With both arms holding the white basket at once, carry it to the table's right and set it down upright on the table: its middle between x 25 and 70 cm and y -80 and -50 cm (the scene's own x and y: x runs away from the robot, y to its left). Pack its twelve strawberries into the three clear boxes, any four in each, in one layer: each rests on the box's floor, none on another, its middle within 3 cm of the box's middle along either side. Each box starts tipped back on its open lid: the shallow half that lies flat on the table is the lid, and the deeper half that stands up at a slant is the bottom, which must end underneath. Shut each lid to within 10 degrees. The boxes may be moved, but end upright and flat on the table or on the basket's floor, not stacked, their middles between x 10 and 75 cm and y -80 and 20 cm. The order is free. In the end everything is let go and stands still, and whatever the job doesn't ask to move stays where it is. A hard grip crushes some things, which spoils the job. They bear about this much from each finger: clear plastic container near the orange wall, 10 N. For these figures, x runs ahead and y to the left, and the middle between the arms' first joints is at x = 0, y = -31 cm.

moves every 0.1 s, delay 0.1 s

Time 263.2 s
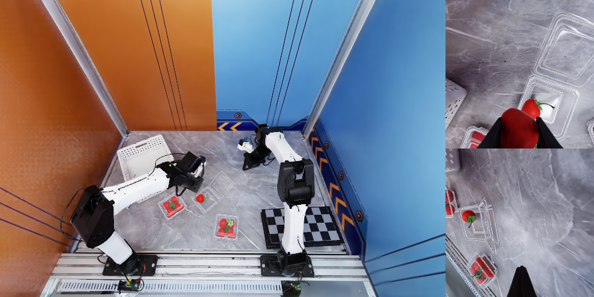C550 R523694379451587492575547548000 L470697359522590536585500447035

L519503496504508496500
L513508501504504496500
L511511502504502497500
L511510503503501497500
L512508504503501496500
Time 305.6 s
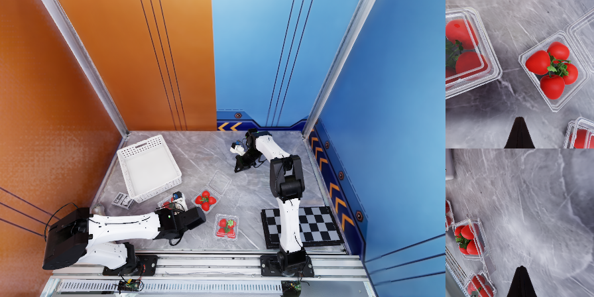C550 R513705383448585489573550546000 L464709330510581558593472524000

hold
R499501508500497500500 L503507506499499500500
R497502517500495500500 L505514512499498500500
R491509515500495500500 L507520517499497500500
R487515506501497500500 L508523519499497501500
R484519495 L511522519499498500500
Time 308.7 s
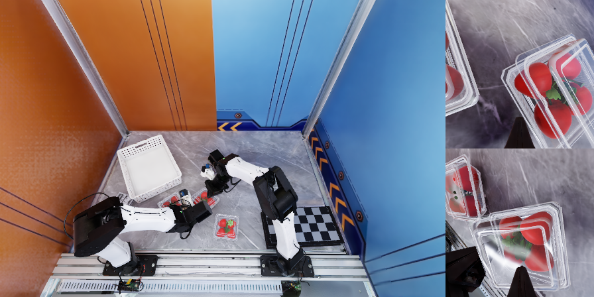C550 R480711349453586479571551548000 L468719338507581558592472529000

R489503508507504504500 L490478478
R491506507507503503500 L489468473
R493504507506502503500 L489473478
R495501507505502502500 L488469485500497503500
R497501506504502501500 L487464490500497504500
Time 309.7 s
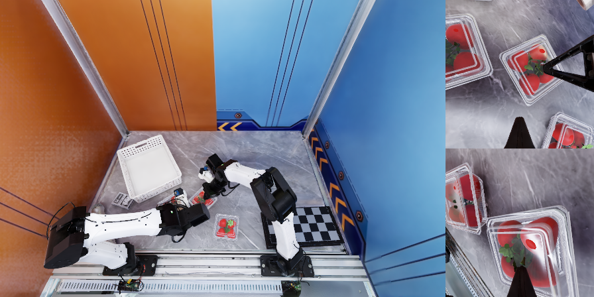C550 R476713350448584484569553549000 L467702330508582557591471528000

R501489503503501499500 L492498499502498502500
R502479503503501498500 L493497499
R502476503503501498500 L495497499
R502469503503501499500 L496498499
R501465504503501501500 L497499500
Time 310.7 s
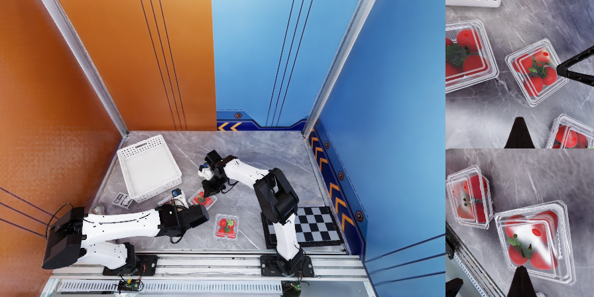C550 R477707350451586483572550548000 L465701330506581559591472530000

R498469504504501503500
R498468505504501503500
R497470505504501503500
R497474505504501503500
R498477504503501503500
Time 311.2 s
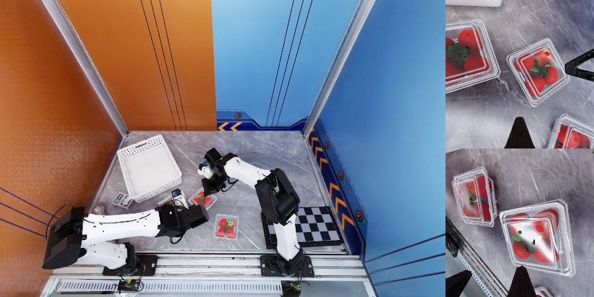C550 R477704350452586484572550548000 L465701329506581559591472530000

R498478504503501503500
R498478504504501503500
R497478505504501504500
R497480505504501504500
R498487503503500502500
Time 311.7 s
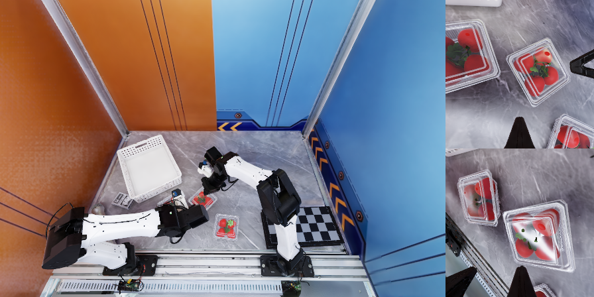C550 R476699351450585486571550549000 L465701329506581559591472529000

R500496502
R501502500
R501504500
R501503500
R501503500
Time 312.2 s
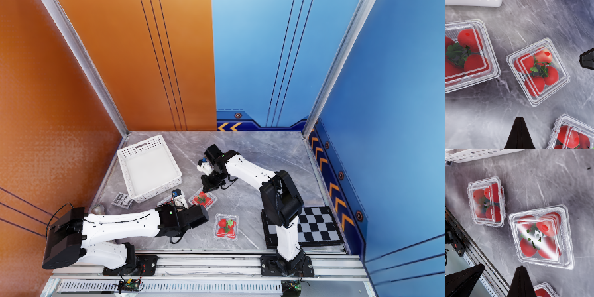C550 R476698351449585487571550550000 L465701329506581559591472529000

R501503500
R500503500
R500503500
R500503500
R500503500
R500503500
R500503500
R500502500
R500502500
R500502500
R500502500
R500502500
R500502500 L499485501
L497471502
L485467508500499501540
L475470515500498502540
L464480517499498506527
L460490518498499508506
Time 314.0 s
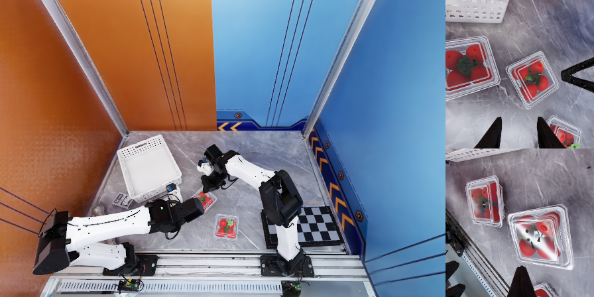C550 R476698351449585487571550550000 L459691334505579561589470533042

L461496517498500507500
L460501518498501507500
L472504511497502506500
R495499505502501500540 L475503512497503505500
R490499510505503500540 L474502515498503505500
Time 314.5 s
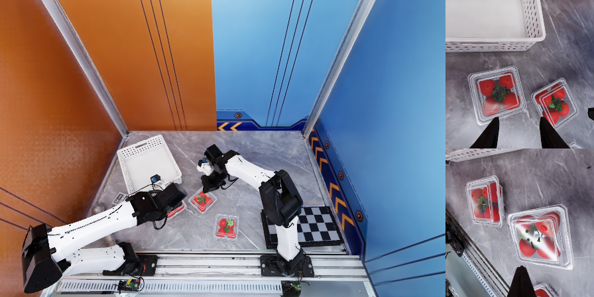C550 R476698351450585487571550550018 L444690340497580560590476537044

R485498515508504500528 L466502520499501505500
R486496513507503501506 L477501515500502503500
R481494518510504501500 L479500516500503503500
R477493524513506501500 L477500518500503503500
R472493529516507500500 L468499523500501503500
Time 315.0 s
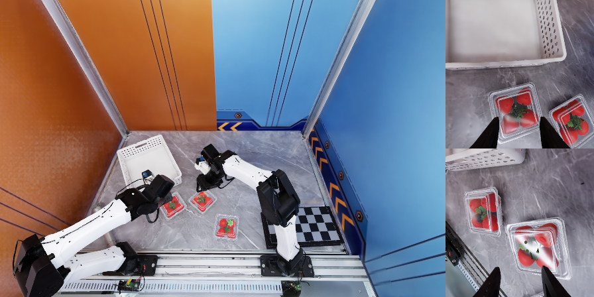C550 R472698356451587496573544552045 L431691347490580559589481541044

R477494523513506501500 L479499517501503502500
R477493525514507501500 L480498518501504502500
R477492528515508501500 L478498520501504502500
R472491532517508501500 L468498525501502502500
R477491525514507501500 L479498520501503502500
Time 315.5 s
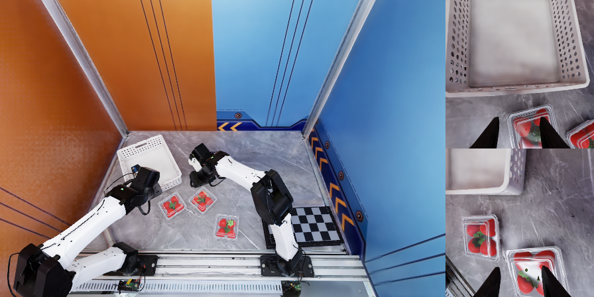C550 R463698364453587512576534555045 L417690353485580558588484545044

R477491526514507501500 L481499521501504502500
R477490528515508501500 L478499523501504502500
R472489533518509501500 L468499528502501503500
R478490525514507502500 L478497524503502502500
R478490525515507502500 L480494527504504502500
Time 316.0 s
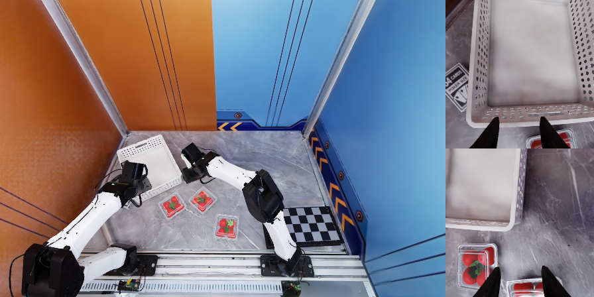C550 R455697372455585528580524556045 L404693358479580556587489548044

R477489528516508502500 L476491529504503502500
R471487533518509502500 L466490533504501503500
R476488526515507502500 L476488529505502502500
R479488524514507502500 L477487531506503502500
R481487525514508502500 L474488532506503502500
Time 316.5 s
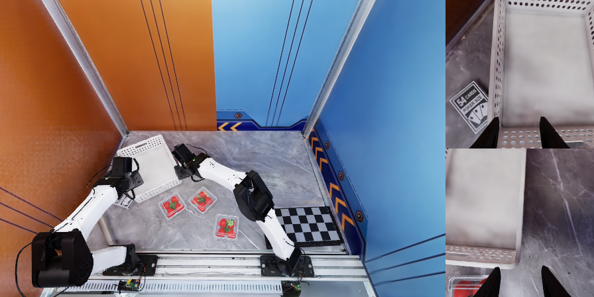C550 R447697379458580543583514554045 L394693364476580555587492549044

R478486528516508503500 L468489533506501503500
R481488523514507503500 L474489530506502503500
R488490515510505503500 L479491527506503502500
R492490510507504503500 L482492526506503501500
R494488508505503503500 L483494525505503501500
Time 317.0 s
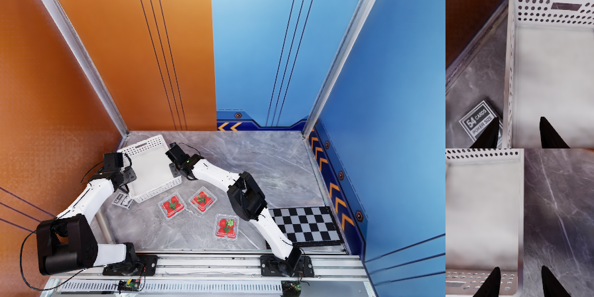C550 R443696385461575553585507552045 L384694370473579555586494551044

R494489507505503503500 L485494523505503501500
R494491506504502503500 L488493522505503501500
R495493505503502503500 L489492520506502501500
R495494504503502503500 L489492520506502501500
R496495503502501503500 L489492519505502500500
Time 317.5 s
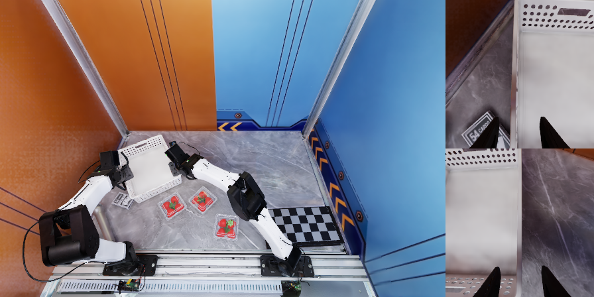C550 R442694387461573556586507551045 L380695373473579555586494551044

R497496501 L489493519505502500500
R499498501 L490492519505502500500
L493492517505502500500
L495491515505502500500
L496491514505502500500
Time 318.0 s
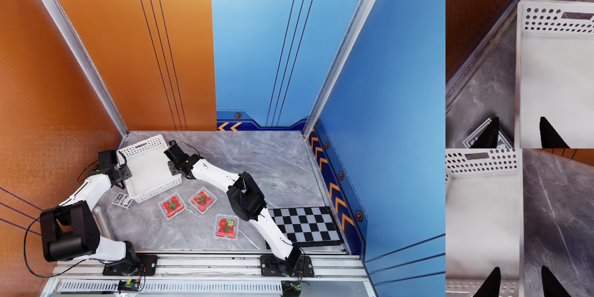C550 R441693387460571557586508550045 L377696374473579555586494551044

L496491514505502501500
L496491514505502501500
L496492512504501500500
L498495508
L499498504
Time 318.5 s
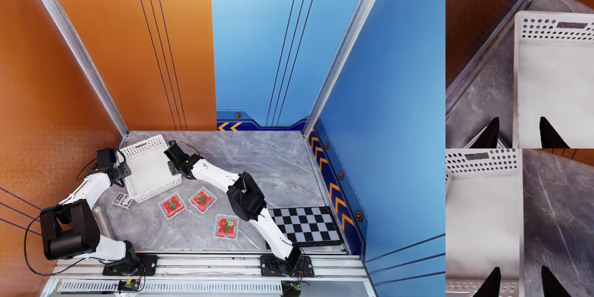C550 R441693387460571557586508550045 L376693377473576559586493550044

hold
hold
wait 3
R497510503 L498510503
R493519508 L496520506
R490529512 L494528509
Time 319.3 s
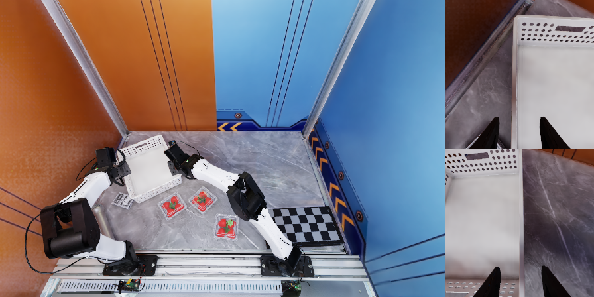C550 R441694387460571557586508550045 L376695379473576559587492549044

R487535514500500499500 L493532508
R487531515 L494533507
R487523517 L495532507
R490509514502501503500 L497522504
R494499511502501503500 L499512501
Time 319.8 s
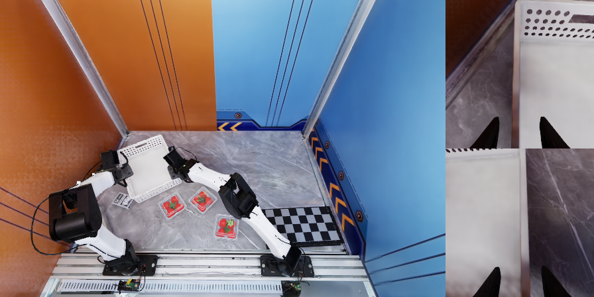C550 R437709391462574556586507550045 L373707383473577558586492550044

R497494508502501502494 L500505498501500501494
R498493508502500502494 L501504497500500501494
R499496507502501502488 L501506495499500500488
R500498506501501501488 L502507494498500500488
R500499505501500501488 L502506494498501500488
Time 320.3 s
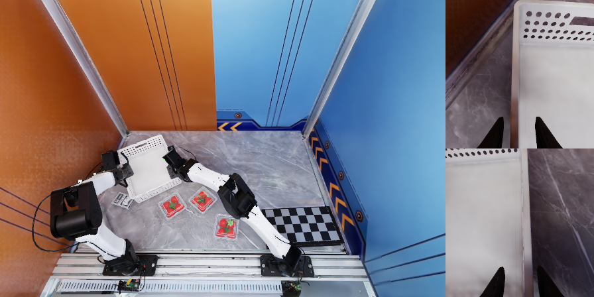C550 R436707392461572557586508550031 L373707383473576560587492549029

R500500504501500501488 L502504496499500500488
R500501502500500500488 L501501498500500500488
R500502500500500500488 L500499500501500500489
R500503499500500499491 L500498501501500500491
R500502499500500499493 L500498501501500500493
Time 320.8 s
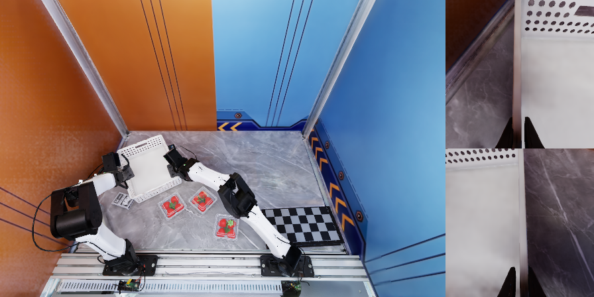C550 R437707394461571558587508549008 L373708382472576558586493550008

R498502497499499500495 L502498501501501500495
R498502497499499500495 L501498501501500500495
R499502497499499500495 L501498501501500500495
R499501497499499500504 L501498501501500500504
R499502498 L500498501
R501490498 L500486500
R502478498 L501474500
R509468498 L508464500
R515460497 L514455501
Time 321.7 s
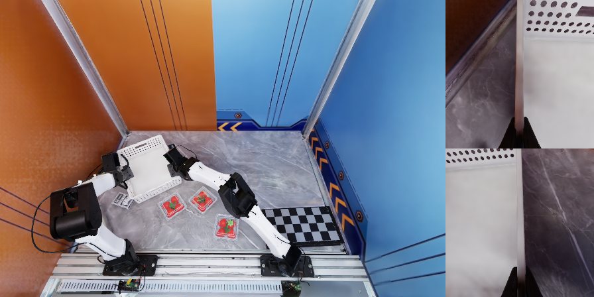C550 R436705393460573556586509550008 L373707380472578557586494551007

R522454497 L522451504
R529448497 L528449506504502499500
R523456498503501499500 L523459507504502498500
R514469498503500499500 L514472505503501498500
R507480498 L507483504
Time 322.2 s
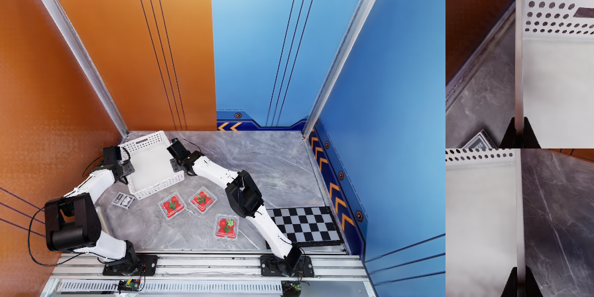C550 R443695393460573556587509549008 L379695381472577557587495550007

R507484499 L505487503
R506483499 L504485505503500499500
R505482500503501500500 L504484506504500499500
R505483500503501500500 L504485506504500500500
R504484501503501500500 L502486506504500500500
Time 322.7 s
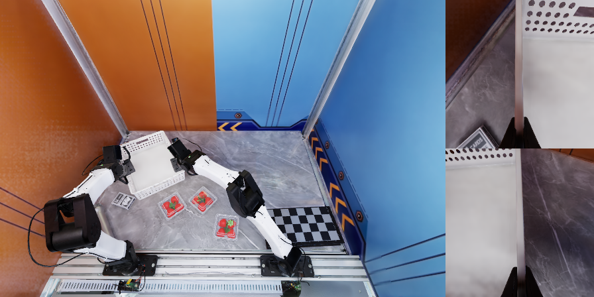C550 R444694392461573556587509549008 L380694380472578556586495550007

R503489501 L501490505503500500500
R501494500 L499495503
L498500501
L498501500
L498501500
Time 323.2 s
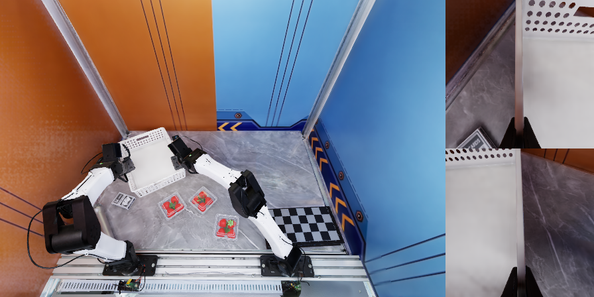C550 R444691393461572558587508549008 L380691381473576558587493549007

L498501500
L498501500
L498501500
L498501500
L498501500
L499501501
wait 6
R511501496500501500500 L511501501501501500500
R523502493500502500500 L523501501501503500500
R536501491500504500500 L535501500500504499500
R540500492500504500500 L540500499501503500500
R532500495 L531498497501501501500
R530501495501502501500 L530497495501501501500
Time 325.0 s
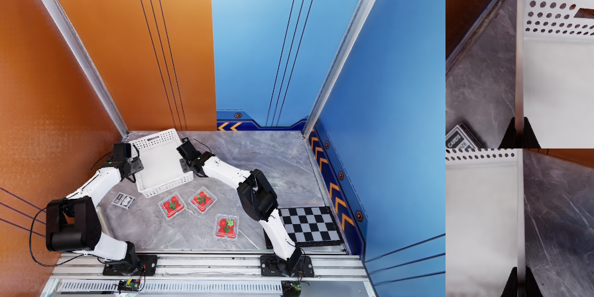C550 R459691389467573559590507542008 L394693383479577560590491542007

R531501494502502502500 L530497495501501502500
R528501494501502501500 L528497494
R531500494501502501500 L530497495501501501500
R531501495502502501500 L531497495501501502500
R529501495 L528497495
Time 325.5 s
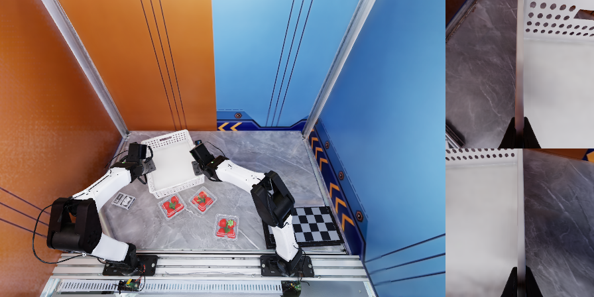C550 R474692385470573561593507537008 L409692383483577562592491537007

R531500495501502501500 L530497496500501502500
R532500496501502501500 L532497497500502502500
R529501497501502501500 L529496499
R531501496501502501500 L532497501500502502500
R533503496501503501500 L534498501500502502500
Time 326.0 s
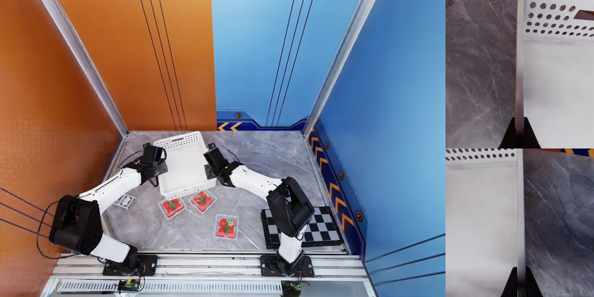C550 R488691380473573563594507532008 L423692382486576563594491532007

R529504497 L530499500500502502500
R531503496501502501500 L532499500500502502500
R533502497501502501500 L534498501500502502500
R530502497501502501500 L531498501500502502500
R531502497501502500500 L533498501500502502500
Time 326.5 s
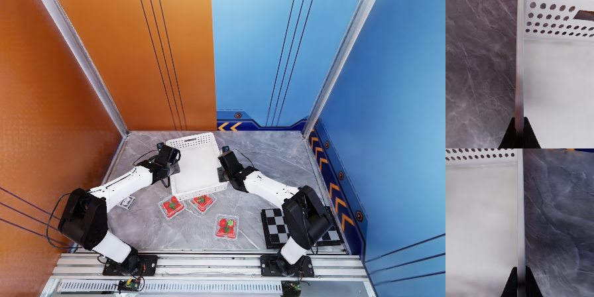C550 R503691376477573565596507526008 L439692382490576564596490526007

R532503496501502500500 L534499500499502503500
R529504496501502500500 L530499500499502503500
R531503496501502500500 L533499500500502502500
R533503496501502500500 L533499499500502502500
R529503497 L530500499
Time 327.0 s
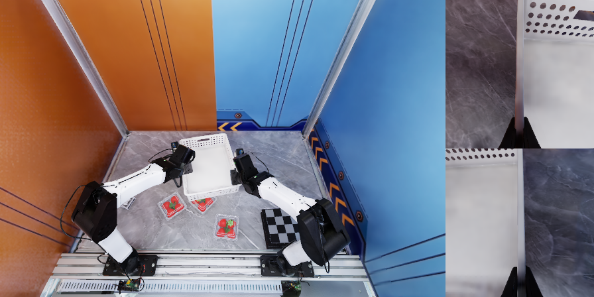C550 R517691373481572566598507520008 L453691382494576564597490520007

R531503496501502500500 L533500500500502502500
R533503496500502500500 L534500499499502503500
R530503496 L530500499499502503500
R532503495500502500500 L533500499499502503500
R533504494499502500500 L534501498499502503500
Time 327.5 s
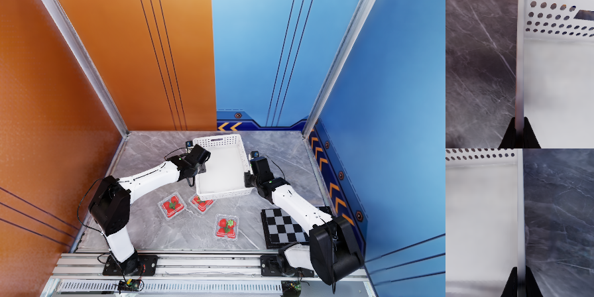C550 R532690370485572568599507514008 L468691383498576565598489515007

R529505494499502500500 L530502497499502503500
R531505494499502500500 L532503497499502503500
R533505494499502500500 L533502497499502504500
R530505495 L531501498500502504500
R532504494499501500500 L533502497500503503500
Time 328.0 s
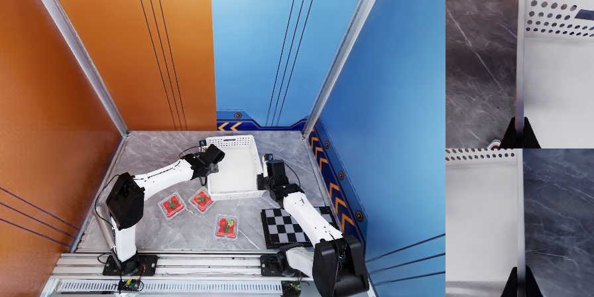C550 R547690366490571569599507507008 L484690384503576565599489509007

R533505493498502500500 L533502496500503504500
R529506494 L530502497499503504500
R531506492498502500500 L533502497499503504500
R533507492498502500500 L534503496499503505500
R530507492 L531503496499503505500
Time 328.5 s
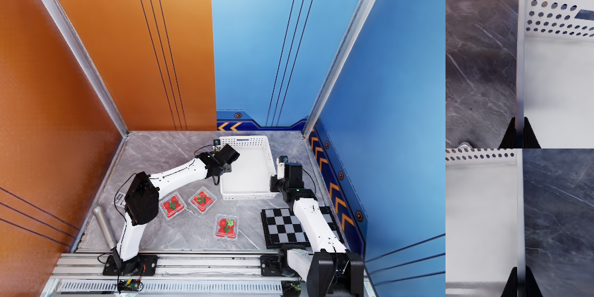C550 R561690363494571570600507501008 L499690384507576565599489503007

R529514493498501500500 L530511495500502504500
R528521493498501500500 L527518495499502505500
R520521495 L519517495499501505500
R511524499 L511522497500500504500
R503526503 L500523498501499504500
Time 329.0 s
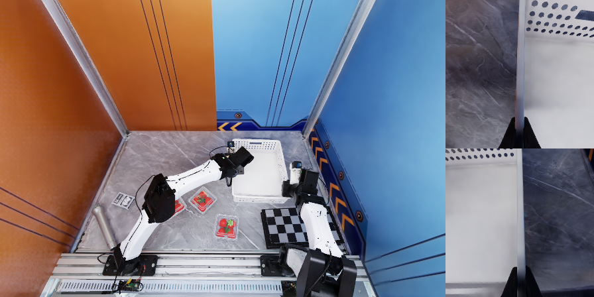C550 R572695359498572569600508495008 L511694383510577563599489498007

R501527506500497500500 L497525499501499504500
R502522505 L499522499501499503500
R503517506 L500518501502499502500
R503515506 L501516501503500502500
R503516505 L501517501503500502500
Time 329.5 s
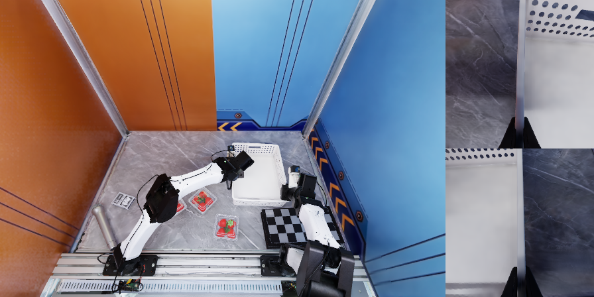C550 R571702359496572569600509497008 L511701383508577563600490499007

R503514504 L500515500502500502500
R502513504 L500513500502500503500
R502513504 L500513500502500503500
R502515503 L500515500502500503500
R503516503 L500516500502500503500
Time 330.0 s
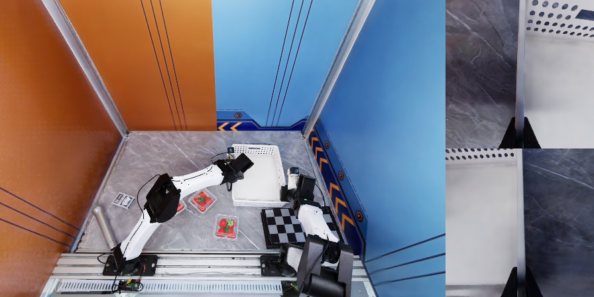C550 R571705360496572569600509497008 L511704383508577563600490500007

R503513502 L500514500502500503500
R503510502 L500510500502500503500
R503507502 L500508500502500503500
R502507502 L500508499502500503500
R502507502 L499508499502500503500
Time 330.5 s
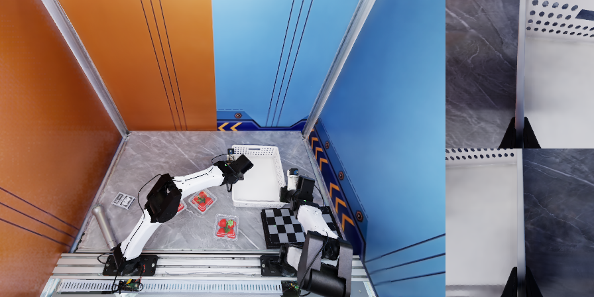C550 R572706360496572570600508497008 L511705383508577563599490500007

R502507502 L499508499501500503500
R501507501 L499507498501500503500
R501505500 L499505498501501503500
R500505498 L499505498501501503500
R500505498 L499505497500501503500
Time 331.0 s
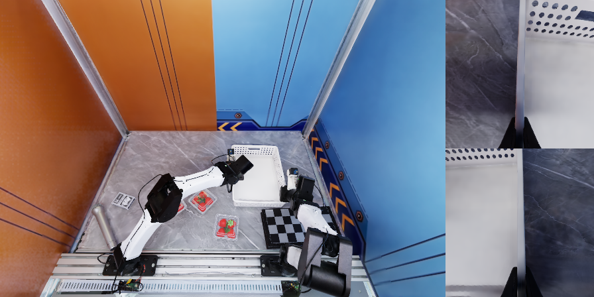C550 R572707361496571570600508498008 L511706384508576565599490501007

R500505497 L499504497499501503500
R500505497 L499504497499501503500
R500505497 L499504497
R499505497 L499503497
R500505497 L499503497
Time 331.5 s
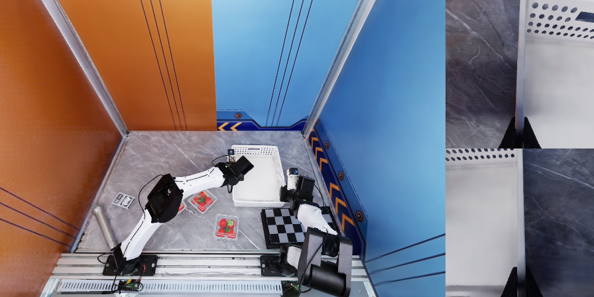C550 R572707361496571570600508499008 L511707384506575566600491501007

R500505497 L499503497
R500505497 L500503497
R499505497 L500502497
R499505497 L500502497
R500505497 L500502497
R500505497 L500502497
